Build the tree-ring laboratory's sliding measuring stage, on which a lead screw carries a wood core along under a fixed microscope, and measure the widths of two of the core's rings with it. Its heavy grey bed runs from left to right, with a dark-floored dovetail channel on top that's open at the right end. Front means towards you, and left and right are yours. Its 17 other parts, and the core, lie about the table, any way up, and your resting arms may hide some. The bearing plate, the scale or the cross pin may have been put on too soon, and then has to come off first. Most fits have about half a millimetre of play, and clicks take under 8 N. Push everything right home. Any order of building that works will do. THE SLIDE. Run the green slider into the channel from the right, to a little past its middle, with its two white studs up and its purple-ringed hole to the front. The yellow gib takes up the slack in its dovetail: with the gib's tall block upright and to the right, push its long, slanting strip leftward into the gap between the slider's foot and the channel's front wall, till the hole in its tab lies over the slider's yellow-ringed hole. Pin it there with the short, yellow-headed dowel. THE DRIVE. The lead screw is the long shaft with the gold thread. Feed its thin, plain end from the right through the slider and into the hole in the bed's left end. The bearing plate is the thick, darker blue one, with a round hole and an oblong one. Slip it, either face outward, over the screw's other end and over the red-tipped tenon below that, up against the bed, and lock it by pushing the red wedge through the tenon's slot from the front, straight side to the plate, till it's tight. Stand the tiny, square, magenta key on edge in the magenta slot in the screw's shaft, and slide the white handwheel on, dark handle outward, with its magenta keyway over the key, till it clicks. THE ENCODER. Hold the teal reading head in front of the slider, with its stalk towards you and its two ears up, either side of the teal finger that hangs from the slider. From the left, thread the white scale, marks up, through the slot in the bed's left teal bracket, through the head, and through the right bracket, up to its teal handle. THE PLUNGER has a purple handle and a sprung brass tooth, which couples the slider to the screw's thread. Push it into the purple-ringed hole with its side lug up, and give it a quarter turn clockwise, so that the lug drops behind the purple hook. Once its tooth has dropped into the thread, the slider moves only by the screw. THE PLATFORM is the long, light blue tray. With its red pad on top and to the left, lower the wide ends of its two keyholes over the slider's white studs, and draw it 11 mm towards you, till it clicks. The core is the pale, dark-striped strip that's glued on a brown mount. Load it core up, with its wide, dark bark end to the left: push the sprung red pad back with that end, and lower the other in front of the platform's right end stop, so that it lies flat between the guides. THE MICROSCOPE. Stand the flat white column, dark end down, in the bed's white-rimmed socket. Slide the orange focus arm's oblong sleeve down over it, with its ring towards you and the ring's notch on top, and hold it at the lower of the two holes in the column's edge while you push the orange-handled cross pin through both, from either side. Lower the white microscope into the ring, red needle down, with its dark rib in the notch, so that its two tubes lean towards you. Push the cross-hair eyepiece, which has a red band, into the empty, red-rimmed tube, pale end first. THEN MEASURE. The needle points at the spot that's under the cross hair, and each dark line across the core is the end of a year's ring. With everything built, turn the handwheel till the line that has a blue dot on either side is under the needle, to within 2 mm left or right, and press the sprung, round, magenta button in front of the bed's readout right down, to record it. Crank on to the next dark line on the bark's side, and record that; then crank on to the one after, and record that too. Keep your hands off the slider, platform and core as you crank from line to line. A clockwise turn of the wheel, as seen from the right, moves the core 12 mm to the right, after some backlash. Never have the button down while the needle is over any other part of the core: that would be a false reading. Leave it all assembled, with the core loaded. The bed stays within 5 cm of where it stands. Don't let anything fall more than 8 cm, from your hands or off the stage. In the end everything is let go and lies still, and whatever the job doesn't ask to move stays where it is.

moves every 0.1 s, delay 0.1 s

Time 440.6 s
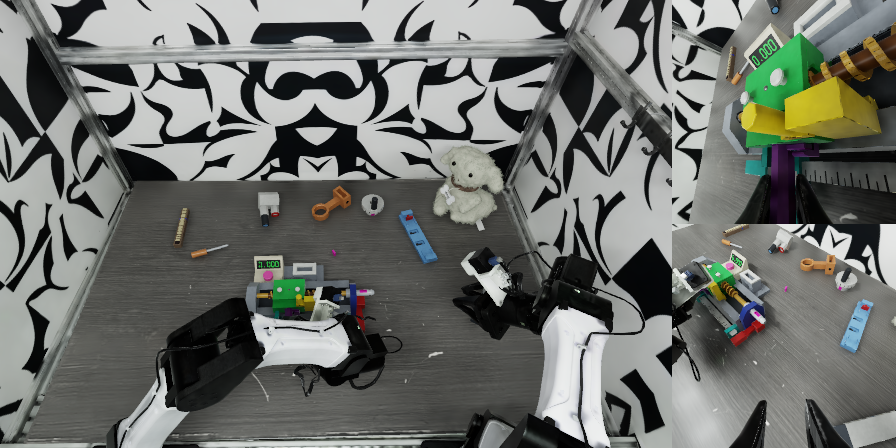C550 R559667345441559555568499574027 L474699348446548569569572503015

L492500499501502511490
L492500499501503511490
L492500499501503511490
L492500499501503511490
L492500499501503511490
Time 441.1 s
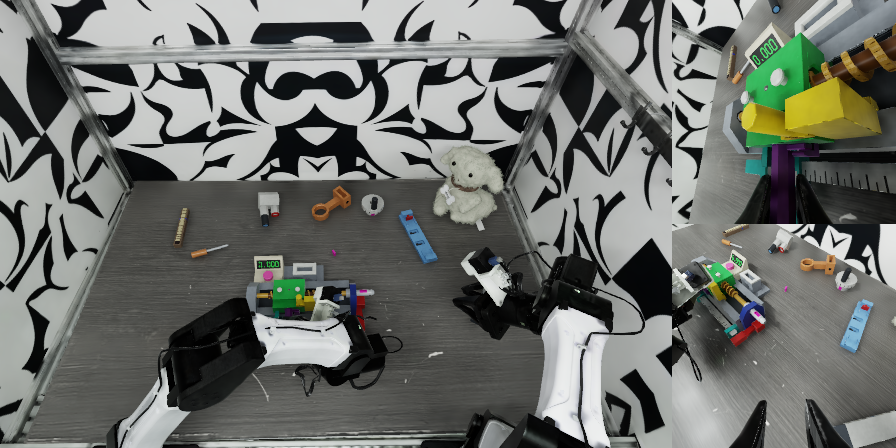C550 R559667345441559555568499574027 L474699348446548569569573503015

L492500499501503511490
L492500499501503511490
L492500499501503510490
L492500499501503510490
L492500499501503510490
L495500500500501506490
L498500500500500502490
L501501500500499498490
L501501501500499497490
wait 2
L501501500500499498515
L501501500500499498515
L501501500499499498513
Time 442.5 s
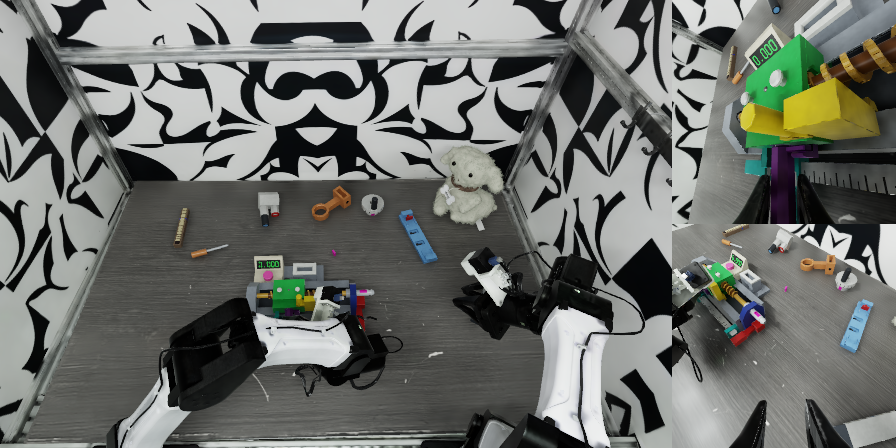C550 R559667345441559555568499574027 L475700348447548569570571504023

L497499497
L496498495498500503500
L496498494498500503500
L496498495498500503500
L496498495
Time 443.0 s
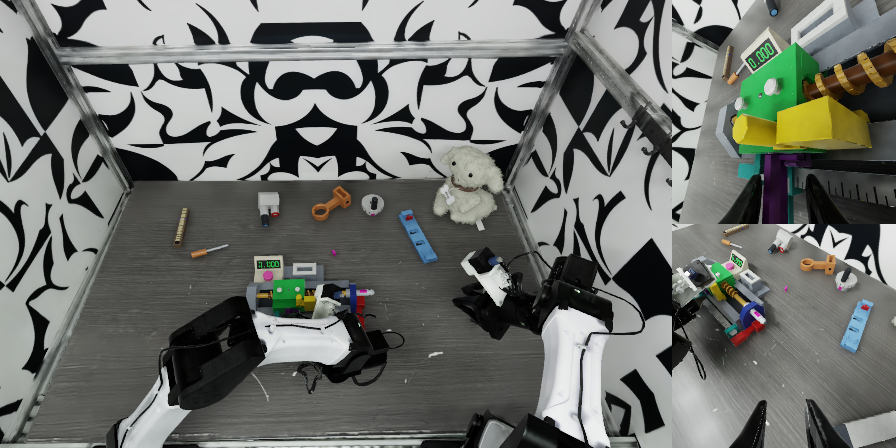C550 R559667345441559555568499574027 L475700349447549569571570505029

L497498497
L498499498
hold
hold
hold
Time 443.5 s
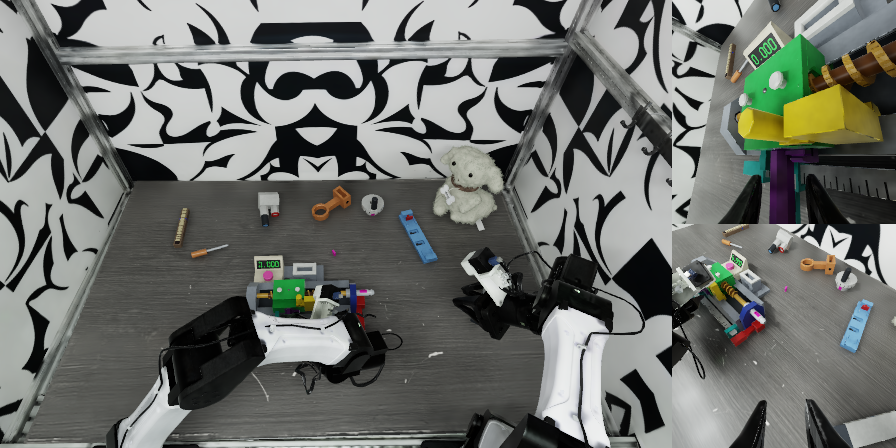C550 R559667345441559555568499574027 L474700348446549568570572504029

hold
R497499515493500499500 L504495495
R495498529486499497500 L507491491
R496497531486499497500 L508490491
R498499535486503495500 L506486493499500499500
